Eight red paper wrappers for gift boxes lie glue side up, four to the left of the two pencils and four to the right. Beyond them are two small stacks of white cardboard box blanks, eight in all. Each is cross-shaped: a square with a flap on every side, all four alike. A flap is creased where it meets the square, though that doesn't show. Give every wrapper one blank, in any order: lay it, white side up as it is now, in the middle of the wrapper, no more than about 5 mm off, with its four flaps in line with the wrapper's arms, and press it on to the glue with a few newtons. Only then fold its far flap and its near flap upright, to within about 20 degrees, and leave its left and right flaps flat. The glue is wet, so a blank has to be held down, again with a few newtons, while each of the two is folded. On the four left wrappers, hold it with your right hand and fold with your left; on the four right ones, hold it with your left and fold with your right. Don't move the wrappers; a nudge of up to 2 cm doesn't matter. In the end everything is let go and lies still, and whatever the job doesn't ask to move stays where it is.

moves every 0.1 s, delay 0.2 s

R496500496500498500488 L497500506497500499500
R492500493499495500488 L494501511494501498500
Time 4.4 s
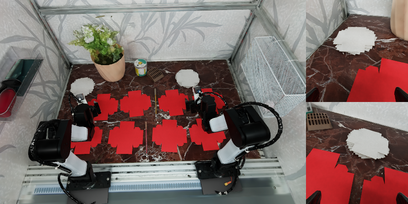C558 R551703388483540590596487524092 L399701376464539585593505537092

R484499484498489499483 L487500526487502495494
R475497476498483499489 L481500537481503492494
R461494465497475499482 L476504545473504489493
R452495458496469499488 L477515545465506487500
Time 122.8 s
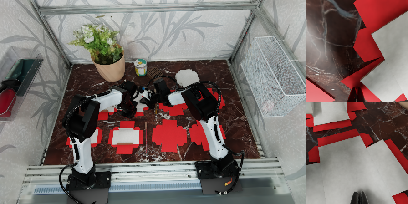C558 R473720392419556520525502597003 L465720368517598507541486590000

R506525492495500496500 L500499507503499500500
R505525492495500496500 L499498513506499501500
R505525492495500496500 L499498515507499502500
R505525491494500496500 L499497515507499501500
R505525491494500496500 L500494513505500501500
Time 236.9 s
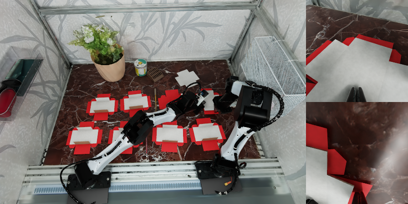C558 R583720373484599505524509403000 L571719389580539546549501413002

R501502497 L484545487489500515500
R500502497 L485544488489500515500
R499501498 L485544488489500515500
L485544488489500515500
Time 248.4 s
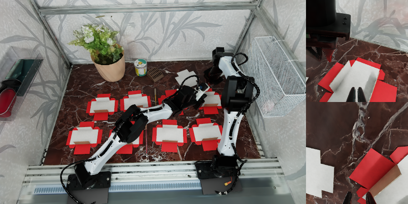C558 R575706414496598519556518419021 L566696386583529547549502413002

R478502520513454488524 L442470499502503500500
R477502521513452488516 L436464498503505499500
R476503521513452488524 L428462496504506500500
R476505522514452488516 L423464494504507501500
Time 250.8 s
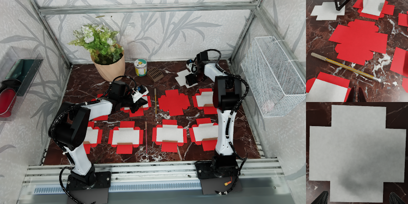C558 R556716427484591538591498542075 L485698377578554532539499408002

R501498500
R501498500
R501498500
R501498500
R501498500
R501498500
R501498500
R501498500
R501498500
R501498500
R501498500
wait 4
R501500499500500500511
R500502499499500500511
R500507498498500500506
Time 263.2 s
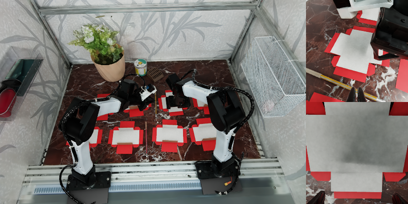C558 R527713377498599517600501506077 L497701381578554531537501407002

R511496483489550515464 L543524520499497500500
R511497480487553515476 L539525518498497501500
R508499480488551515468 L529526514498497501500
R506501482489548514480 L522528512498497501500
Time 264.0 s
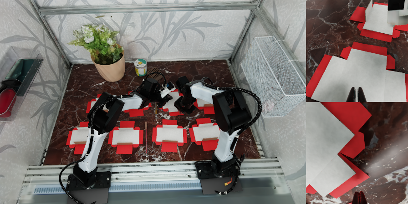C558 R533717368487599502570511430000 L521711392578554532537501407002

R497506509501506503500 L495532495496498503500
R499506507500504501500 L491538491494498505500
R500504503499503501500 L488543488492499507500
R500501503 L487546486491499507500
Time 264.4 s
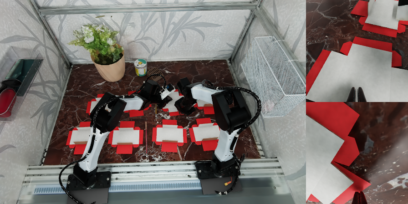C558 R532720369483599503562513422000 L521715392578554532538501408002

R500499503 L488541487492499506500
R500499502 L490534488493499506500
R500499502 L491531489493499505500
R500499502 L490532489493499505500
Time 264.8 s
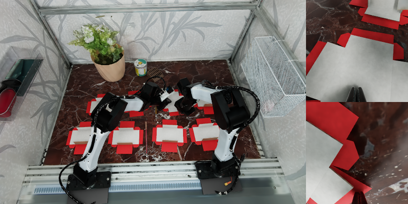C558 R532721369483598503561513422000 L520719391576556531538499408002

R500499502 L490532490493499505500
L491531489493499505500
L491531489493499506500
L491530489493499506500
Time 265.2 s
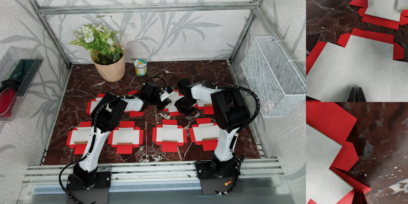C558 R532721370483598503560513421000 L520719391577556532538499408002

L491530490492499506500
L491530490492499506500
L491530490492499506500
R500499506503501500500 L491529489492499506500
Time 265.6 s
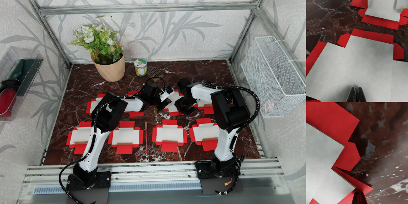C558 R532721370483598504560513421000 L520719391577555532538500408002

R499499512506501500500 L491529490492499506500
R499498513506501500500 L491529490492499506500
R499497512506500499500 L491529490492499506500
R500494511504500498500 L491529490492499506500
R500491511504500498500 L491530490492499506500
R500488514505500498500 L491530490492499506500
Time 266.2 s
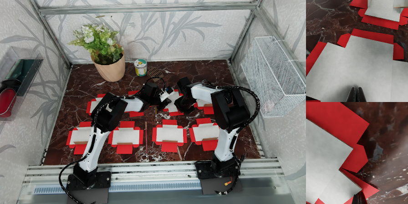C558 R532720372482598506559516421000 L520719391577555532538500408002

R500486516506500498500 L491529489492499506500
R500486519507500498500 L491529489492499506500
R500486521508500498500 L491530490492499506500
R500488520509500498500 L491529490492499506500
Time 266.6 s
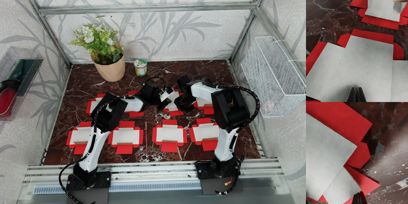C558 R531718373483598505559515421000 L520719391577555532538500408002

R500491519509500498500 L491529490492499506500
R500493516508500498500 L491529490492499506500
R501495513506500498500 L491530490492499506500
R501496509505500498500 L491529490492499506500
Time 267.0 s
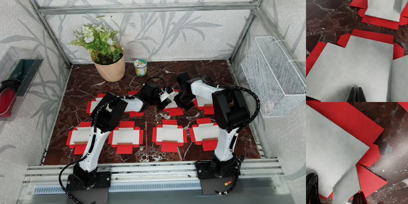C558 R531715376483598509559518421000 L520719391577555532538500408002

R501497506503500498500 L491530490492499506500
R502498504503500498500 L491529490492499506500
R502498504503500498500 L491530490492499506500
R501499503 L491530490492499506500
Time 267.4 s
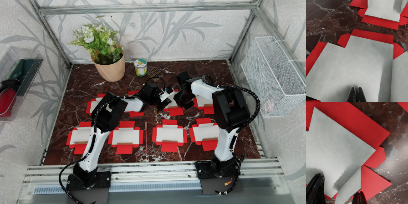C558 R531715378483598511559519421000 L520719391577555532538500408002

R501499503 L491530490492499506500
R501499502 L491529490492499506500
R501499502 L491529490492499506500
L491530489492499506500
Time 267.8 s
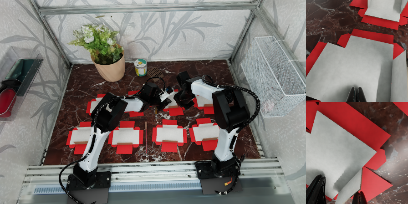C558 R531714379484598513559520422000 L520719391577555532538500408002

L491530490492499506500
L491529490492499506500
L491529490492499506500
L491529490492499506500
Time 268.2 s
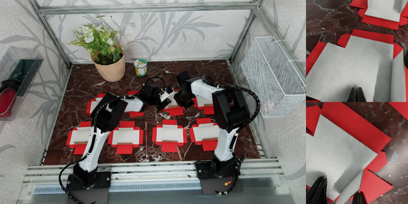C558 R531714379485598514559520422000 L520719391577555532538500408002

L491530490492499506500
R500491498 L491530490492499506500
R501484497 L491529490492499506500
R502482497 L491530490492499506500
R503481499 L491529490492499506500
R502485512500506503500 L491530490492499506500
R501489523498512504500 L491529490492499506500
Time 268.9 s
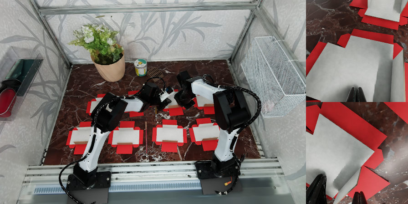C558 R532713378485598513559520422000 L520719391577555532538500408002

R499493542497519506500 L491529490492499506500
R496501552494523507500 L491530490492499506500
R494508557492520505500 L491530489492499506500
R493510558492516503500 L491530489492499506500
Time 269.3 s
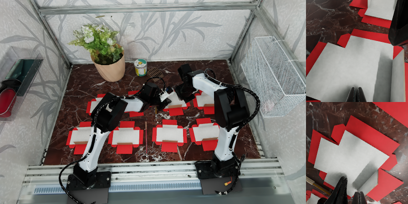C558 R532707389484597518549524416000 L520719391577555532538500408002

R492515550493510501500 L491529490492499506500
R492521541494506499500 L491530490492499506500
R495529519493503497500 L491530490491499506500
R496533506493502497500 L491529490492499506500
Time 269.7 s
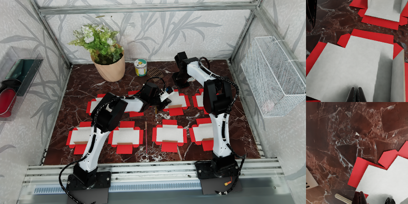C558 R528709412484597520535525410000 L520719391577555532538500408002

R498532494493501497500 L491529490492499506500
R498527492495501498500 L491530490492499506500
R498520492497501499500 L491530490492499506500
R498516489 L491529490492499506500
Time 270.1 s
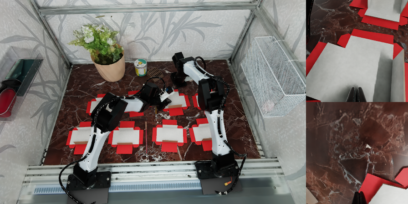C558 R528716416486598517534521408000 L520719391577555532538500408002

R498511491 L491530489492499506500
R497503496 L491530490492499506500
R497498499 L491530490492499506500
R497499499 L491530490491499507500
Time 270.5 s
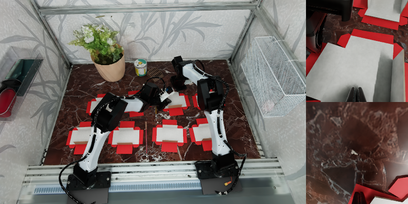C558 R528721413487598514533518407000 L520719391577555532538500408002

R497498499 L491529490491499507500
R497498499 L491530490491499507500
R497499499 L491529490492499506500
R497498499 L491529490492499506500
R497498499 L491529490491499506500
R497499499 L491530490491499507500
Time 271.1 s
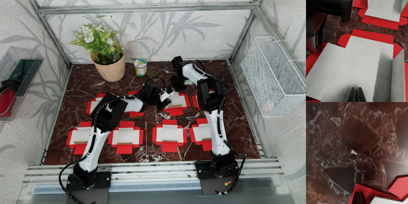C558 R528721413488598514533518407000 L520719391577555532538500408002

R497499499 L491529490491499507500
R497499499 L491530490491499507500
R498499499 L491529490492499506500
R498499499 L491529490492499506500
R498499499 L491530490491499507500
L491529490491499507500
L491529490492499507500
R504499501 L491529490492499506500
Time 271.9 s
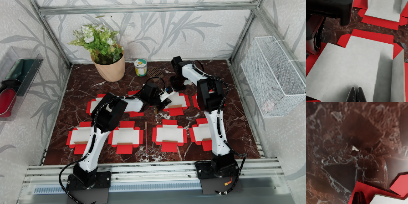C558 R527721413487598515534518408000 L520719391577555532538500408002

R505499501 L491529490492499507500
R504499501 L491530490491499507500
R503499500 L491530490491499507500
R502499500 L491530490492499507500
L491529490492499507500
L491529490491499507500
L491530490491499507500
L491530490492499507500
R502500495498500500500 L491529490492499506500
R502500490495500500500 L491530490491499507500
R502499488495500500500 L491529490491499507500
R502498488495500500500 L491529490492499507500
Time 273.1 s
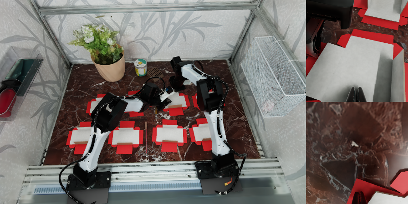C558 R526721412487598514534518408000 L520719391577555532538500408002

R501494488495500500500 L491529490492499506500
R501493487495500500500 L491529490492499506500
R502492485494500500500 L491529490491499507500
R502491483493500500500 L491530490491499507500
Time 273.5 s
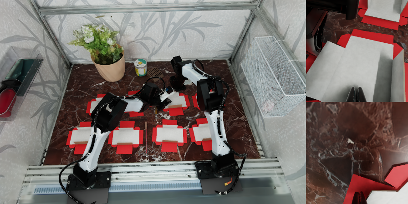C558 R526719411487598513534517407000 L520719391577555532538500408002

R502492481493500500500 L491530490491499507500
R502493481492500500500 L491529490492499506500
R502495483493500500500 L491529490492499506500
R501497486494500501500 L491530490492499507500
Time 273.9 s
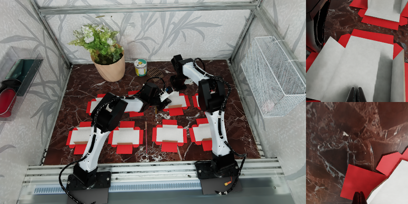C558 R527716408486599510534514407000 L520719391577555532538500408002

R500498489495500501500 L491529490491499507500
R500498492496500501500 L491529490491499507500
R500498495498500501500 L491530490492499507500
R499498499 L491529490492499506500
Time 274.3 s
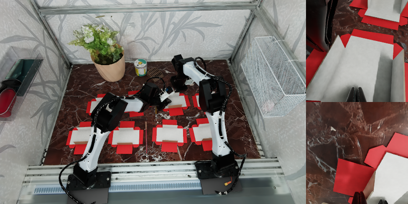C558 R527714405486599506534510406000 L520719391577555532538500408002

R499498500 L491529490492499507500
L491529490492499507500
L491529490492499507500
L491530490491499507500
L491530490491499507500
L491529490492499507500
L491529490492499507500
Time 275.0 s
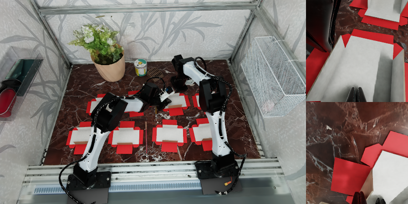C558 R527714404486599504534509406000 L520719391577555532538500408002

L491530490491499507500
L491530490491499507500
L491529490492499507500
L491529490492499506500
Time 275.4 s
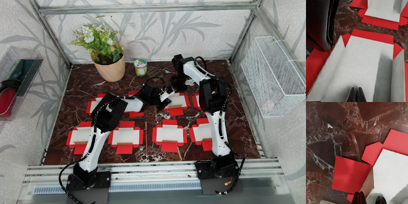C558 R527714404485599504534509406000 L520719391577555532538500408002

R500496503503500500500 L497509496497500502500
R500491506505500500500 L503488502503501498500
R500481511509500500500 L505464505507501494500
R500473514513500500500 L506441509511502490500
R500469517515500500514 L502427506512502489500
R501471517515500499506 L499412503512502488500
R504482512511496497511 L492406499511502488517
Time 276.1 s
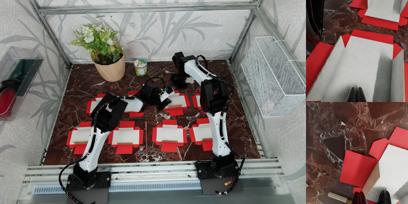C558 R526708407484598511534516407001 L520719391578554533538500408002

R506493506507492495505 L484409496509502490517
R510500501504484492517 L470433490504501495527
R514501498504477490512 L461455484499501499518
R519499495504470487518 L454473478495501503528
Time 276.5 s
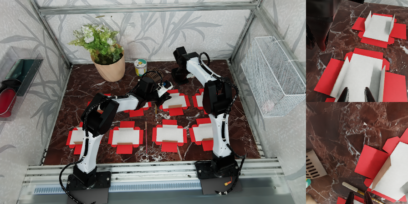C558 R526700410483596521537526411015 L516701390581548535538503408023

R521496493503465486512 L451481475495502506519
R523495491503460484517 L452481475496503506528
R524495490503456483512 L454479475497503506518
R524493491504454482518 L464478479499504504529
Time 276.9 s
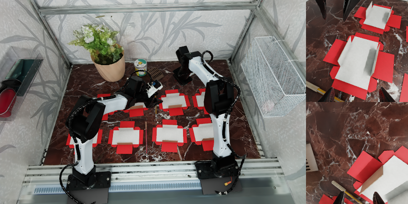C558 R531700409485597519560525424037 L501699383576556532542496409058

R523492491504453482512 L473480482500504502520
R522492491504454483517 L487479488502505500511
R522495491503455483512 L496479493504505498500
R521498491502460484517 L501476497505504497500
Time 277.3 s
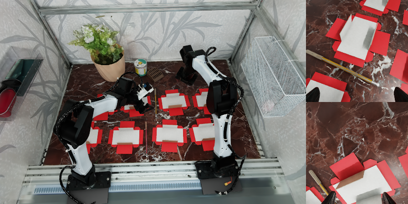C558 R537697407490598517588517456059 L488700377571564528543492410091

R519500491502464485512 L502473500507504496500
R515501493501471488519 L502473501507503496500
R512501494501477490513 L503472502507503495500
R508502497501484493507 L503475502507503496500
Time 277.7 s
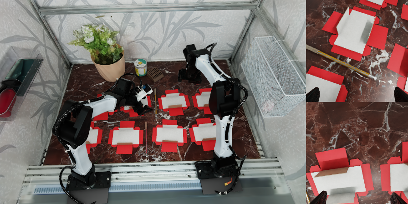C558 R543695405495598517599506491081 L487701376571566526542491410091

R506503497500490495500 L502482502505502497500
R504503499500494497500 L501491503503501498500
R504504499500497497500 L501497503
R503503499500498498500 L501498503
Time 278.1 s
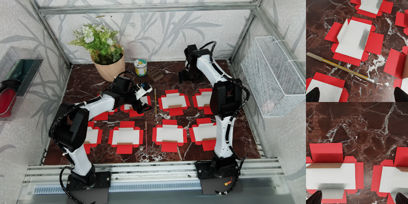C558 R544694404497598517600502506090 L488695376573562527539494408091

R503503499 L501499503
R502503499 L501499503
R501502500 L501499502
hold
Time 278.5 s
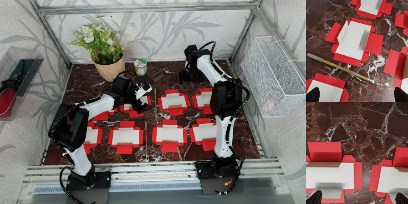C558 R545695404498599517600501508090 L488694376574562528539495408091

R500499502
R500499502
hold
hold
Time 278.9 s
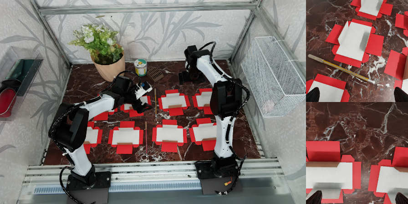C558 R545695403499599517600500509090 L488694376574561528539495408091

hold
hold
hold
hold
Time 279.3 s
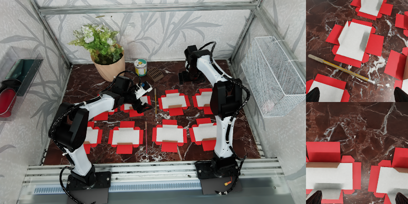C558 R545695404499598517600500509090 L488694376574561528539495408091

hold
hold
hold
hold
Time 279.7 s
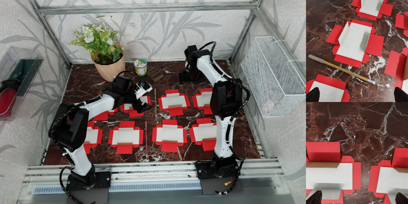C558 R545695404499598517600500509090 L488694376574561528539495408091

hold
hold
hold
hold
